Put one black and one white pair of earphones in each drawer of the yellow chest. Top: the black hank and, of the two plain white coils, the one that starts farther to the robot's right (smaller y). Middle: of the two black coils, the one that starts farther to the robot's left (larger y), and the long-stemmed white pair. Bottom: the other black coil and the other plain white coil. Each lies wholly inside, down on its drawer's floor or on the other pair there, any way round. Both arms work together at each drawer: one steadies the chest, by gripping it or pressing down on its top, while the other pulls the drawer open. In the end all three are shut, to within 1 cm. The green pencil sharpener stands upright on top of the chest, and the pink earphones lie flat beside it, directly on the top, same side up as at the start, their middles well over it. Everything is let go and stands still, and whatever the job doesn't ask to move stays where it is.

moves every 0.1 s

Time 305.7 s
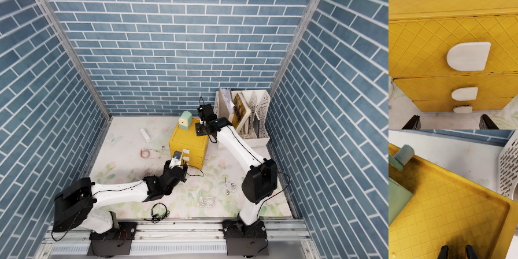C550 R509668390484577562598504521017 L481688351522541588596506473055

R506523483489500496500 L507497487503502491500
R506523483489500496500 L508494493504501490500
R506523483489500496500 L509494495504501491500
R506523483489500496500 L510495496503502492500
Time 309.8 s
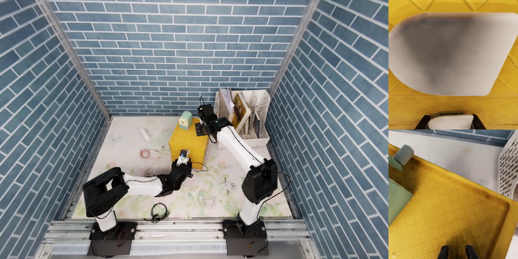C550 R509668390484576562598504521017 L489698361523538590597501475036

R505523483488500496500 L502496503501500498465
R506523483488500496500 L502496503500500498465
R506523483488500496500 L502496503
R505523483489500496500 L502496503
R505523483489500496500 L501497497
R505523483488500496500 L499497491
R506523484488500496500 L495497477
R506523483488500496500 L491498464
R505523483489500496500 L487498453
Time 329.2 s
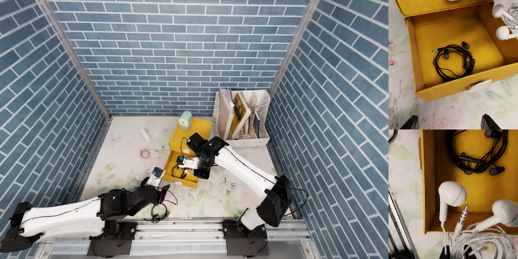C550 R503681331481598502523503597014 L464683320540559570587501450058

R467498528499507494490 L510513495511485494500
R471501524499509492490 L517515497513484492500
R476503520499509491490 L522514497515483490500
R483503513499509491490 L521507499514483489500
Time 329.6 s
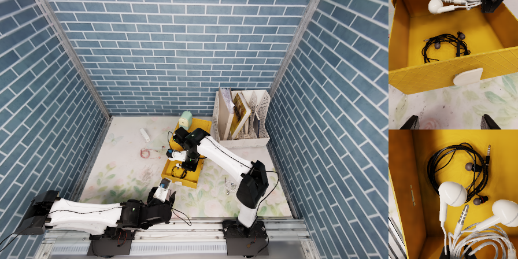C550 R492683339488599500530504595014 L471694316532553579591506459058

R492510508500507493490 L521502505514483487500
R499516503500505495490 L520500510514483487500
R502513502501503497490 L517492510512486488500
R500517502502502498490 L512485507509491489500
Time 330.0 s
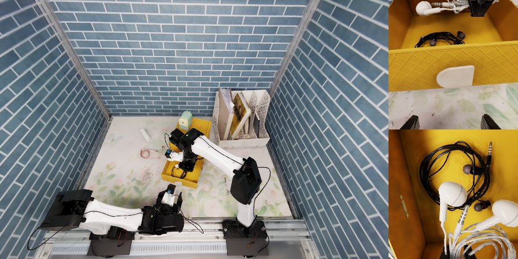C550 R492688339493600497534505594014 L476700317524544587596505471058

R497517504503501500490 L506480505506495491500
R497518505503501500490 L503482504505496494500
R495514505504501501490 L502485503504497496500
R494510506504501502490 L501486502504498497500
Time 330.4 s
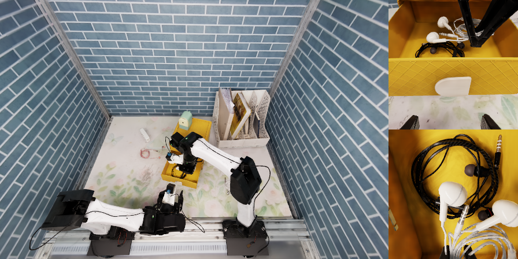C550 R492693339495600497535505593014 L478698318524540588597501474058

R495508506504500501490 L500489501503499499500
R495507505504500501490 L499493501
R496507505504500501490 L500495500
R497509504503500501490
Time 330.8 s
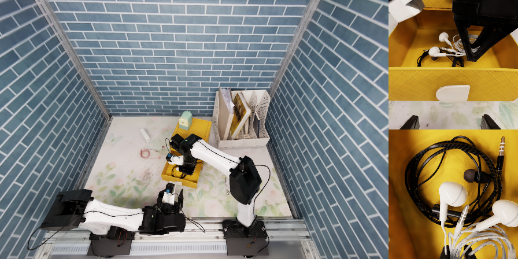C550 R492697340494600497535505593014 L478696318523537590597499475058

R497507504503500501490
R496503504503500501490
R496500505503500501490
R497499504503500501490
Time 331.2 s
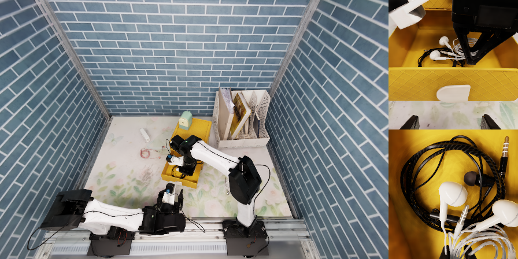C550 R492698340494600498535504593014 L478696318523537590597500475058

R497499504
R497500503
R498500503
hold
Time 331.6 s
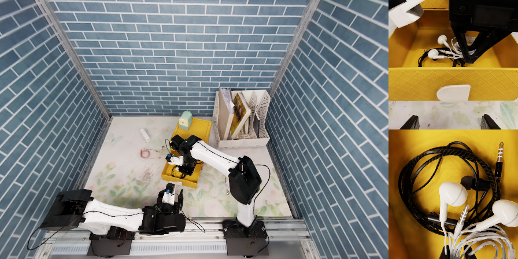C550 R491698341493600499535503594014 L478696318523537590597500475058

hold
hold
hold
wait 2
R500499499500500500518
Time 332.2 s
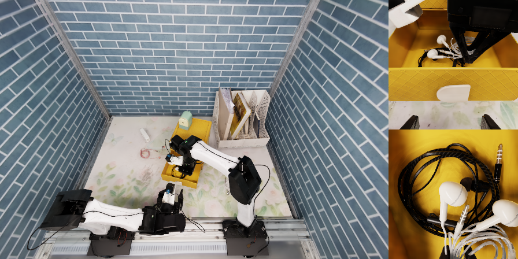C550 R491698341493600500535503594015 L478696318523537590597500475058

R500499499500500500518
R500499499500500500514
hold
hold
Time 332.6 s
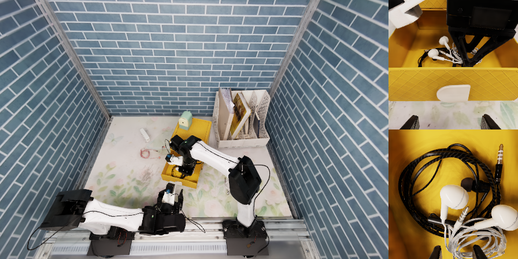C550 R491698341493600500535502594030 L478696318523537590597500475058

hold
R501489500
R501478500
R501460500
R500447500
R503453500502506502500
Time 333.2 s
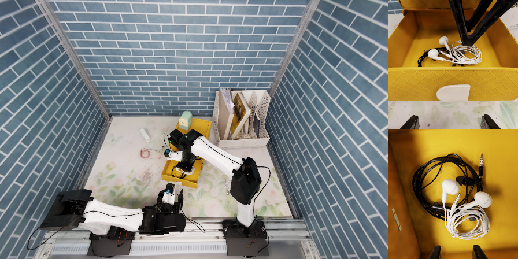C550 R489687342490599503536501593030 L478696318523537590597500475058

R508466498502513502500
R513474500503518503494
R514467505505521506494
R515458514508523509493
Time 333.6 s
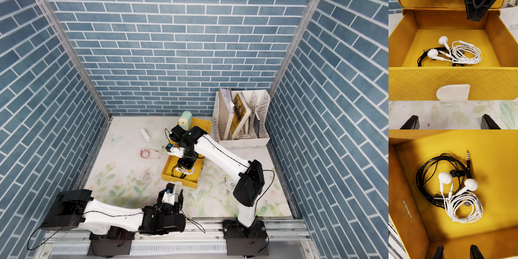C550 R491679342488599506549500587024 L478696318523538590597500475058

R516454521509524511500
R518453531510525511494
R520456536511525511500
R520463539510522510500
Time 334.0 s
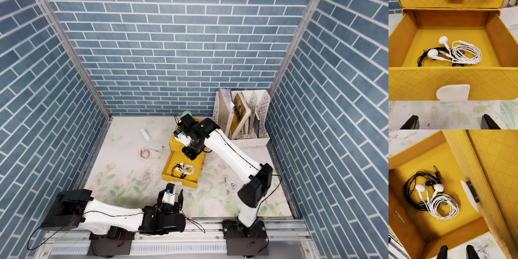C550 R496668351481596519569499573018 L478696318523538590597500475058

R520469540510521509500
R515474535509516508500
R513479538509515508500
R511483544510515508500
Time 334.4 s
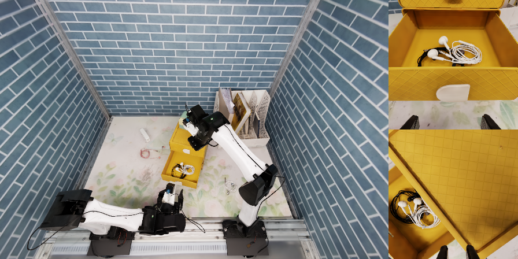C550 R502661360479593529580499560018 L478696318523538590597500475058

R511486547510515508500
R510492552510515508500
R509496553510515507500
R508497553511515507500
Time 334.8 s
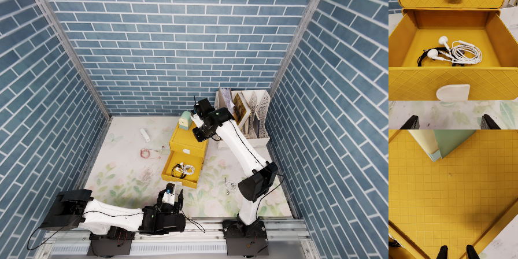C550 R506660370479591536587501549018 L478696318523538590597500475058

R504495541510511506500
R503495537510511505500
R503497535509510505500
R504500535508511504500
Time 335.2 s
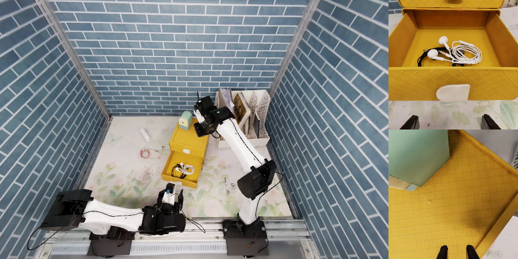C550 R508660380480587545592502538018 L478696318523538590597500475058

R506502534508511503500
R505503530507509503500
R504502525506508503500
R504503524506508502500
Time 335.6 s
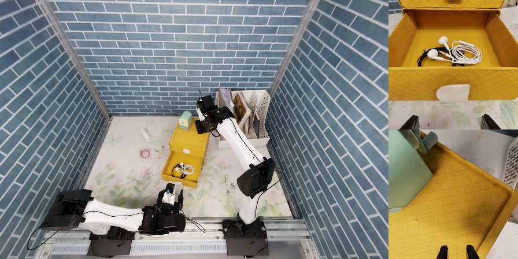C550 R509661384481585549595502532018 L478696318523538590597500475058

R504504523506510502500
R504506522507511502500
R504506522507511502500
R503502520507509502500
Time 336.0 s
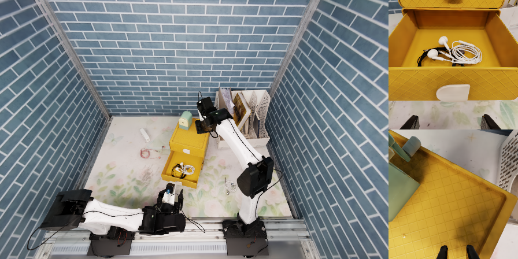C550 R510664388485584553597502524018 L478696318523538590597500475058

R502496518507507502500
R502495515506505502500
R502496513505503502500
R502497511504503501500
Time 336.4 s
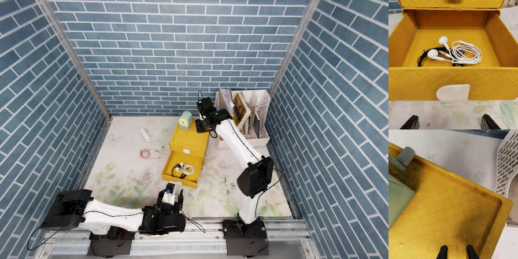C550 R510664389486582555598503521018 L478696318523538590597500475058

R502496511504502501500
R501496509503502501500
R500498507
R501499505
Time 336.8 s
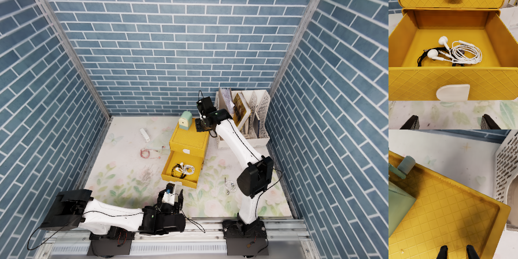C550 R510663391486581558598503520018 L478696318523538590597500475058

R501499503
R501499502
R500498501
R499497501
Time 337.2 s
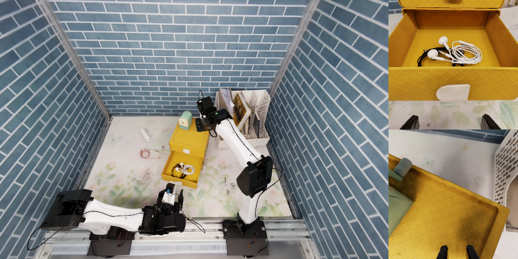C550 R510663392487580558598503519018 L478696318523538590597500475058

R499498500
hold
hold
R500501499
R500502499
hold
hold
hold
R500501499
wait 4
R501503498 L503504512
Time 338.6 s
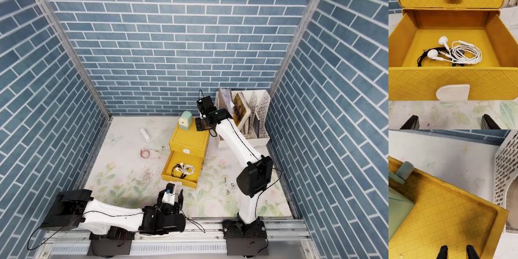C550 R510663392486580558598503519018 L478696318524537590597500475058

R501505498 L506507523
R502508497 L507508530
R503510497 L507510532
R503508498 L511509533500502503500
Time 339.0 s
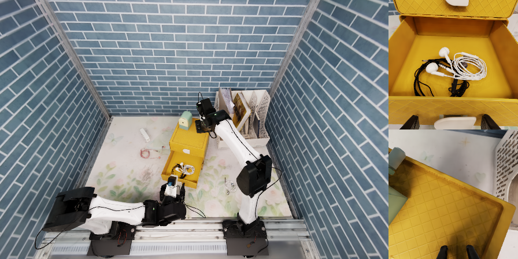C550 R510667391488582556598502519018 L479696326522537590597498477058

R503502499503499501500 L513507536500503502500
R503498499504499502500 L514506540500503502500
R504501498503499501500 L516503543501503501500
R504502498 L516500536501503500500
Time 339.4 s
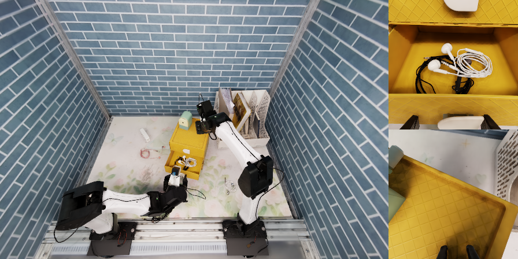C550 R510668391487581558598503519018 L482698339521538590597500478058

R505504497 L518498537501504500500
R506507497 L518497539501504500500
R506508496 L516498535501503499500
R506510494 L516498532501503499500
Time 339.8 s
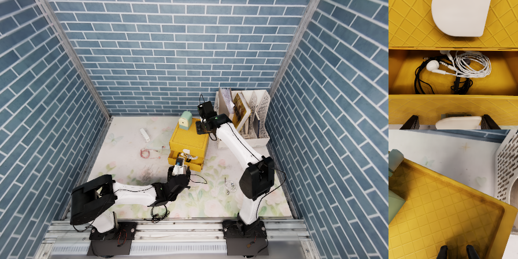C550 R510668392486579560598504519018 L485698350521538590597501477058

R506513493496499498500 L515498531501503498500
R506517490495499498500 L513499529501502499500
R506521488493499497500 L510499526
R507528486492499497500 L509499521
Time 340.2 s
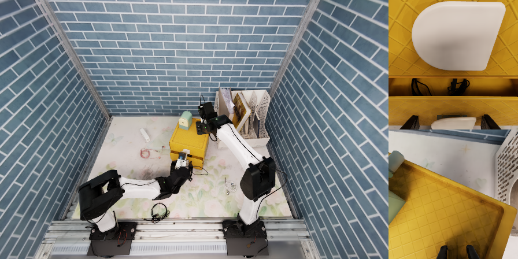C550 R510668392485578561598504519018 L488697357522538590597501476058

R508534483489499496500 L509499520
R508534483489499496500 L507500516
R508533483488499496500 L505501511
R508534483488499495500 L500502493
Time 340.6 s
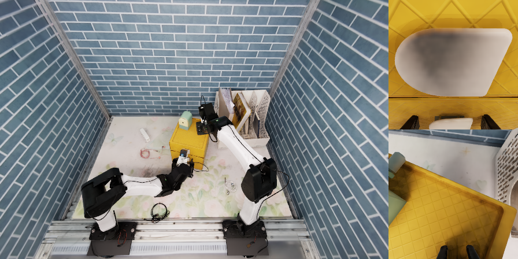C550 R510668392484576563598505519018 L489697360522538590597501475058

R507534483487499495500 L495502478
R508534483487499495500 L494503479
R508533483487499495500 L493509478
R508533483487499495500 L492514483501498497500
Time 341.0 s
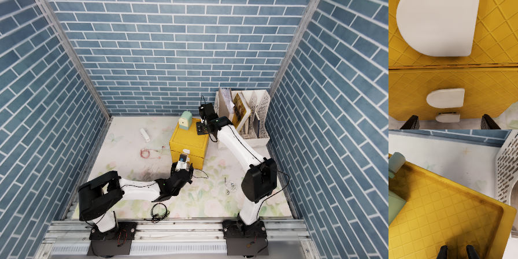C550 R510668392484576563598505519018 L489698354524538589596501473058

R508534483487499495500 L490522482
R508534483487499495500 L492520484
R508534483487499495500 L495517492501498497500
R508534483487499495500 L496518497501498498500
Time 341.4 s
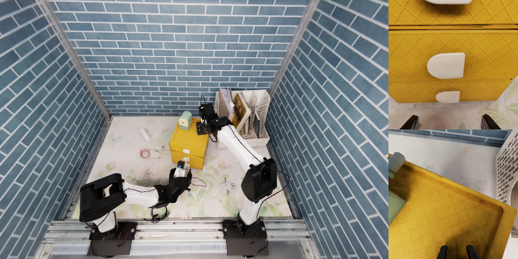C550 R510668392484576563598505519018 L487704348525538589596501473058

R508534483487499495500 L496518499
R508534483487499495500 L496517499
R508534483487499495500 L496515499
R508533483487499495500 L496514499
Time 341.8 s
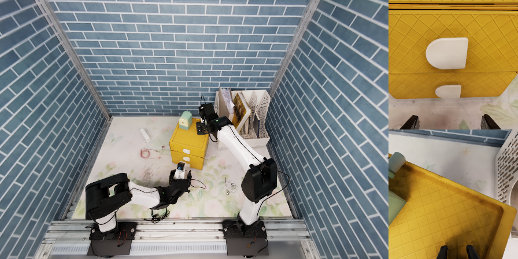C550 R510668392484576563598505519018 L487707348525538589596500473058

R508534483487499495500 L496515498
R508534483487499495500 L496514498
R508534483487499495500 L496512498
R508533483487499495500 L495510499
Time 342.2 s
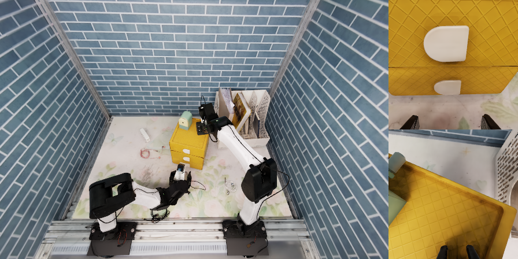C550 R510668392484576563598505519018 L487710348525537589596500473058

R508533483487499495500 L495508500
R508534483487499495500 L495508500
R508534483487499495500 L495509500
R507533483487499495500 L495509499
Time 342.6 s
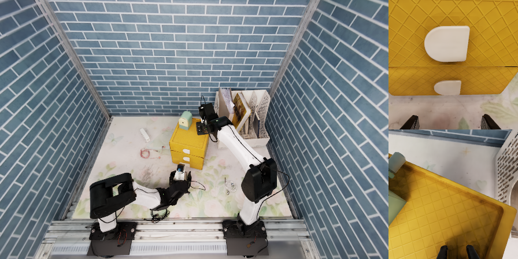C550 R510668392484576563598505519018 L486710348525537590596499473058

R508533483487499495500 L496508499
R508534483487499495500 L497504500
R508534483487499495500
R507533483487499495500
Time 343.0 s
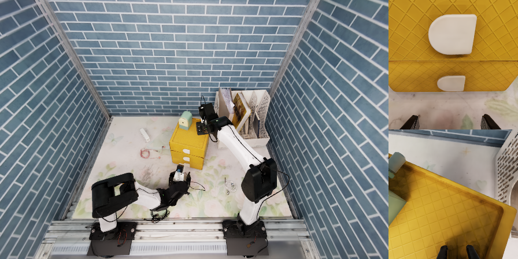C550 R510668392484576563598505519018 L486711348524537590597500474058

R508533483487499495500
R508534483487499495500
R508534483487499495500
R508534483487499495500 L502505506500499501500
R508534483487499495500 L504509513
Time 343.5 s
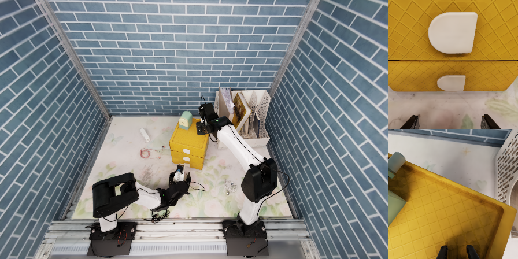C550 R510668392484576563598505519018 L486713348523537590597501474058

R508534483487499495500 L507511519500498500500
R508534483487499495500 L511507523
R507534483487499495500 L512499526502499497500
R507534483487499495500 L512495526
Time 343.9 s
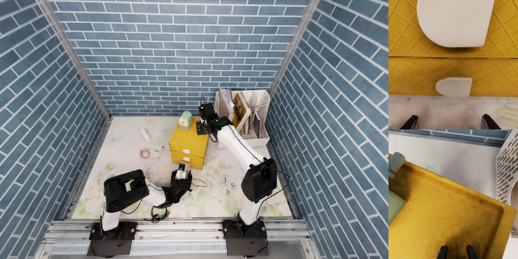C550 R510668392484576563598505519018 L487718353520538590598501478058

R508533483487499495500 L511493523
R508533483487499495500 L511493520501503499500
R508534483487499495500 L510494516500503499500
R508534483487499495500 L509496513500503500500
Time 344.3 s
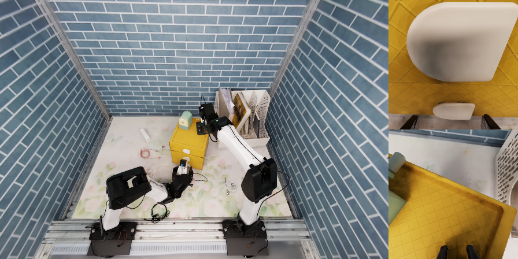C550 R510668392484576563598505519018 L488716358520537591598500479058

R508534483487499495500 L508496511
R508534483487499495500 L507498509
R507533483487499495500 L506498507500503500460
R508534483487499495500 L506497506500502500460
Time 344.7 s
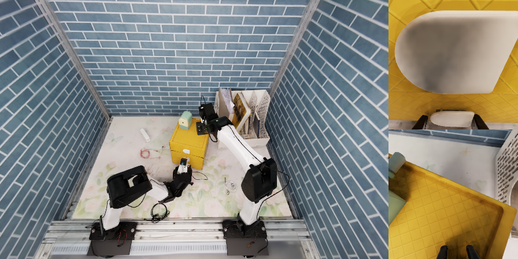C550 R510668392484576563598505519018 L489717360521537591598500478038

R508533483487499495500 L505497506500502500460
R508534483487499495500 L505496506500502500465
R508534483487499495500 L505496505500502500465
R508534483487499495500 L504497504500502500465
R508533483487499495500 L504496504
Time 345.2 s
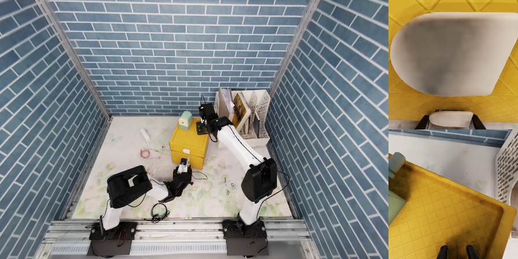C550 R510668392484576563598505519018 L489717360521537591597500478036

R508533483487499495500 L504496504
R507532484487499495500 L502497497
R507532483487499495500 L500497490
R507532483487499495500 L497497477
